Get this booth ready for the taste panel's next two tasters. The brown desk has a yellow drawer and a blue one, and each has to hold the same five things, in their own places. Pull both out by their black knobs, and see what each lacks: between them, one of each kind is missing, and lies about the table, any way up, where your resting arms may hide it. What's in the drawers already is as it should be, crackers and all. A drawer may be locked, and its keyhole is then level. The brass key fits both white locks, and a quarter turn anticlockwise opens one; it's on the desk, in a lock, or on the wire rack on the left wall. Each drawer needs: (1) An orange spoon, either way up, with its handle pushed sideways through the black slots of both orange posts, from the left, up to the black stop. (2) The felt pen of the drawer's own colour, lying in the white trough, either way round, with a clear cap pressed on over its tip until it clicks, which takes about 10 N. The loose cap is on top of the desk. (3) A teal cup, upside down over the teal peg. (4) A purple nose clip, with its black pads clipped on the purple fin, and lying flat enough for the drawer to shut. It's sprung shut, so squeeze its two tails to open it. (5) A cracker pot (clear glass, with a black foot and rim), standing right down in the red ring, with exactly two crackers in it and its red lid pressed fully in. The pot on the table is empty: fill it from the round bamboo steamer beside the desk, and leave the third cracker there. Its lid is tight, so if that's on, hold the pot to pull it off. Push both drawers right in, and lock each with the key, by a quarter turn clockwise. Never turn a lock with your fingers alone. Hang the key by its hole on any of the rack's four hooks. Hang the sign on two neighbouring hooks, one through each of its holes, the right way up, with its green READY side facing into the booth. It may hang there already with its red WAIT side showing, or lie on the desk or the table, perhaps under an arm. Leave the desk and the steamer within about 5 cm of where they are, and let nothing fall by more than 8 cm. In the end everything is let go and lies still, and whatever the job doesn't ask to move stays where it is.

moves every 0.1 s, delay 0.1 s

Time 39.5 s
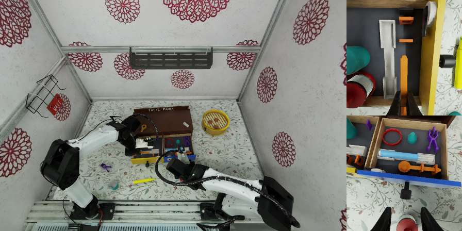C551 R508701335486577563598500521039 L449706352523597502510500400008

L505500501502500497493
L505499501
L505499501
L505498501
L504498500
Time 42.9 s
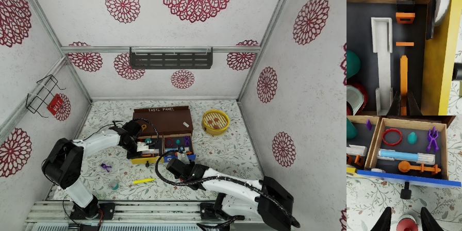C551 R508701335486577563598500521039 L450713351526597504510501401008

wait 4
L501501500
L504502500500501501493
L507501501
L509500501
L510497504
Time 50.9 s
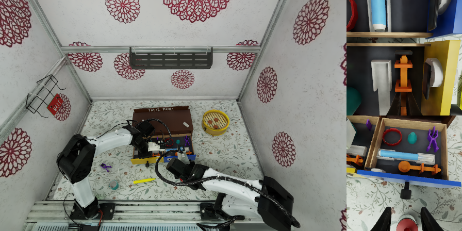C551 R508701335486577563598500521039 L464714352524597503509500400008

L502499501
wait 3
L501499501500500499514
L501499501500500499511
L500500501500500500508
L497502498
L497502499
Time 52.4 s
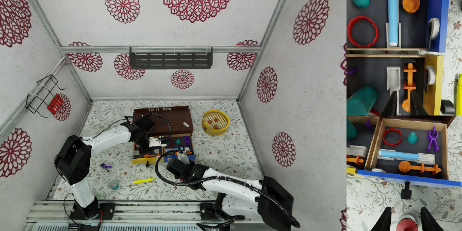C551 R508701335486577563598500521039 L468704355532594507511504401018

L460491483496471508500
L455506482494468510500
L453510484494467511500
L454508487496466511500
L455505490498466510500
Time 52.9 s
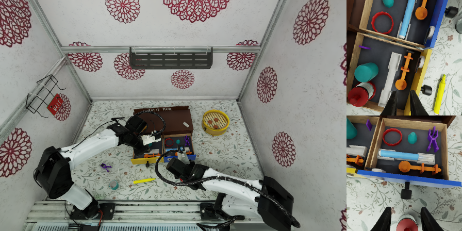C551 R508701335486577563598500521039 L462694350533593517539503408018

L454506490499465510527
L454509490499465510527
L455510491499465510514
L455511492499464510500
L455511492499464510500
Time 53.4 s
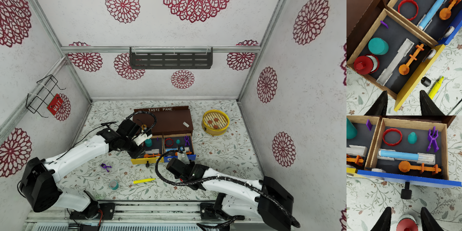C551 R508701335486577563598500521039 L454691348527592528569502428044

L454512491499464510500
L454512490499465511500
L453513488499465511500
L453514488499465511500
L451514487499465511500
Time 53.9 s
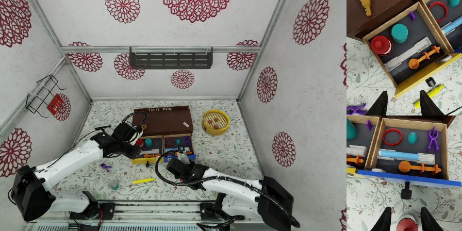C551 R508701335486577563598500521039 L447690346517592536590500457044

L451514487499464512500
L451514487499464512500
L450515486499465512500
L449515486500465512500
L449515486500465512500
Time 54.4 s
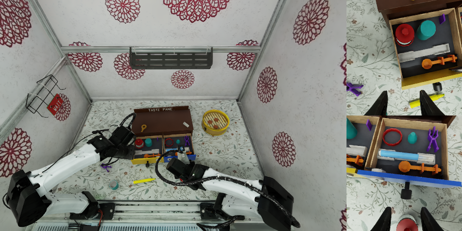C551 R508701335486577563598500521039 L440691344506592539600497492044

L449514486500465513500
L449515485500465513500
L448517484500465513500
L447519484500465513500
L447519484500465514500
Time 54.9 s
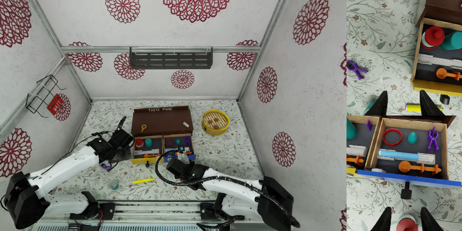C551 R508701335486577563598500521039 L433693342494592539597495525044

L447521484500465514500
L447522484499465514500
L445527483499465515500
L446529483498466515500
L448530483498468515500
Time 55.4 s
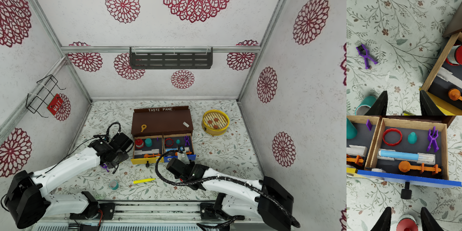C551 R508701335486577563598500521039 L425700339482592534579493561044

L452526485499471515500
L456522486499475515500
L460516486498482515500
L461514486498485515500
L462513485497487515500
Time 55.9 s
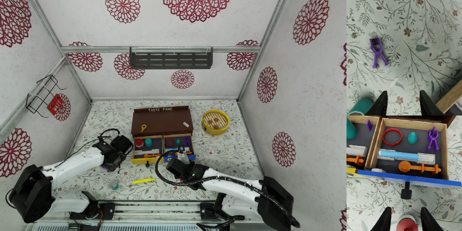C551 R508701335486577563598500521039 L420707339474592528560492580044

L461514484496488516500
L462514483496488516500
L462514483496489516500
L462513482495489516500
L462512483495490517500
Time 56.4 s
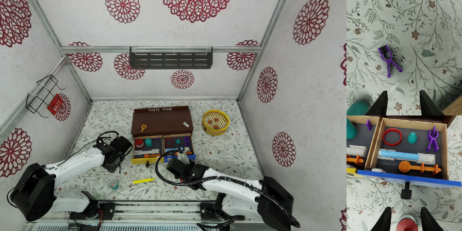C551 R508701335486577563598500521039 L418710339473592527549489587044

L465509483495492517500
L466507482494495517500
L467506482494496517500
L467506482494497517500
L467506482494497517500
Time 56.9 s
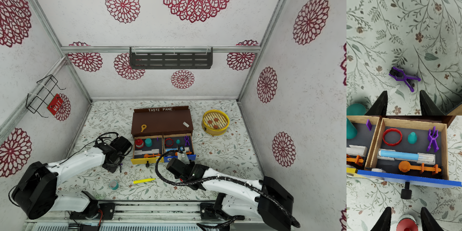C551 R508701335486577563598500521039 L417712339471592526544489589044

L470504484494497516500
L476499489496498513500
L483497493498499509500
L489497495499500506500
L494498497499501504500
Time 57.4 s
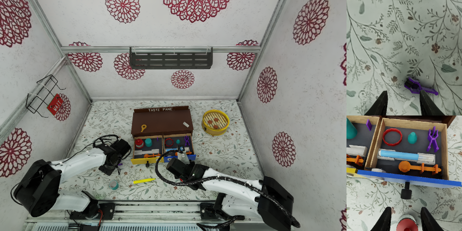C551 R508701335486577563598500521039 L410713335460589520542499591044

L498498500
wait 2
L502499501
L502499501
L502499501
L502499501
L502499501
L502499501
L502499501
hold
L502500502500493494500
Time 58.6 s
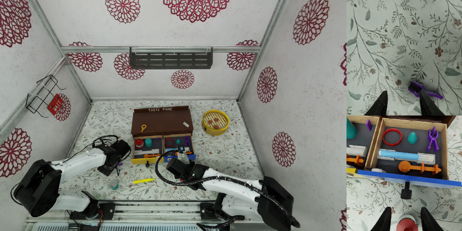C551 R508701335486577563598500521039 L409713334457588520543501590044

L503500504500487489500
L505500505499481485500
L507501504499479483500
L509503502497478482500
L509506500496478481500
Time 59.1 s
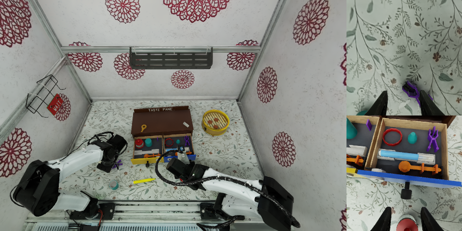C551 R508701335486577563598500521039 L408712337463592516530496595044

L509506500496478481500
L510505500496478480500
L511504501497477480500
L512504502497477480500
L512504502497477480500
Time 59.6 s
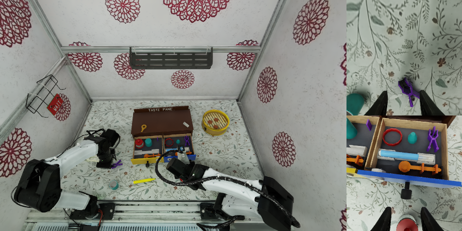C551 R508701335486577563598500521039 L409712338482598505499494600044

L513504503496478480500
L512503503497484484500
L511503502498490489500
L510502501498495493500
L508502501499496495500
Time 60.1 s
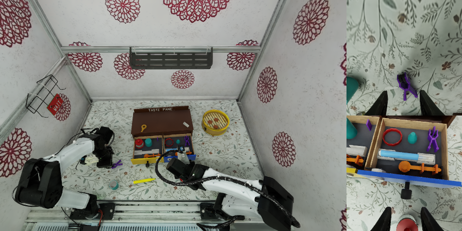C551 R508701335486577563598500521039 L410712339497600501479498598044

L506502501499497496500
L505502501499497496500
L504502501499498497500
L503501502
L502500502
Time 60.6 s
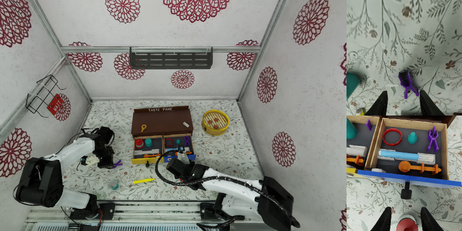C551 R508701335486577563598500521039 L412713339500600499477501597044

L501500502
hold
hold
L499509501
L499515501
L499520500500499500500
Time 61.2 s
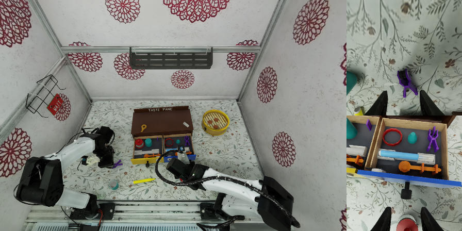C551 R508701335486577563598500521039 L412713340501600500476500597044

L498518496
L498516496
L499514497
L499514496
L499512495
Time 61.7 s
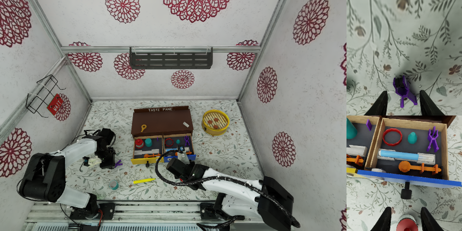C551 R508701335486577563598500521039 L412718340501600501476499597045

L499512495
L499513495
L499514494
L498512494
L498508494
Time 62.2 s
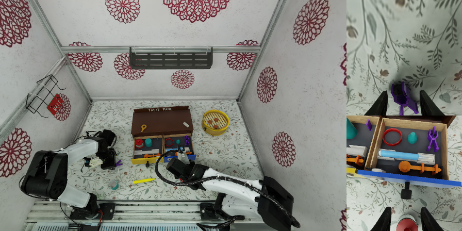C551 R508701335486577563598500521039 L412721341501600501475499597045

L499506494
L499505493
L498505492
L498505492
L499504493
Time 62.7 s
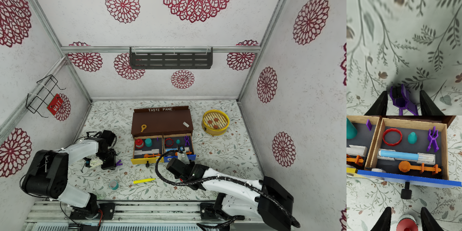C551 R508701335486577563598500521039 L412723340502600501475499597045

L499502497
hold
hold
hold
L500500499499500501464
L500500499499500501464
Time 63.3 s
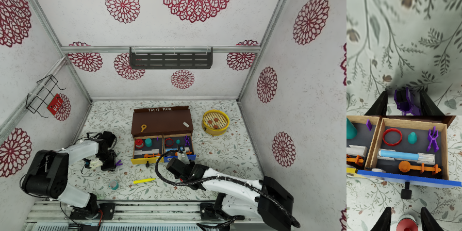C551 R508701335486577563598500521039 L412723339501600500475500597036

L500500499499500501482
L499500499499500501486
L499500500500500501486
L499500500500500501486
L499495500500505501490
L499491500500511501490
L498491500500517501490
L498492503500522500490
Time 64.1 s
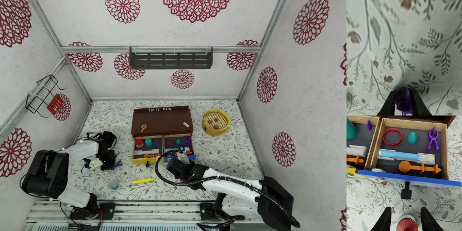C551 R508701335486577563598500521039 L412723339501600499479501598023

L498493505502525500490
L499493506502527500490
L498494506502528500490
L498495506502528500490
L498495507502528500490
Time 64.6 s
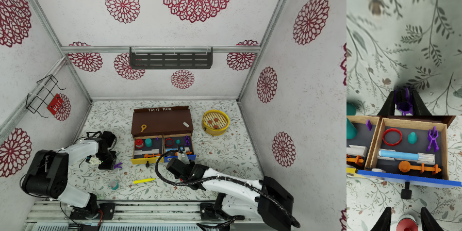C551 R508701335486577563598500521039 L411723338500600497508502600023

L498495507502528500490
L498498507502523500490
L498501507503518500490
L499502507503513500490
L499501507503508500490
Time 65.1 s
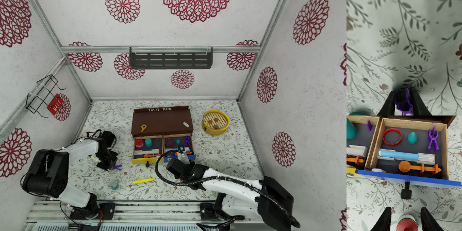C551 R508701335486577563598500521039 L411723338500600497535503594023

L499501506503505500490
L499500505503503500490
L499500504502502500490
L499500504
L499500504
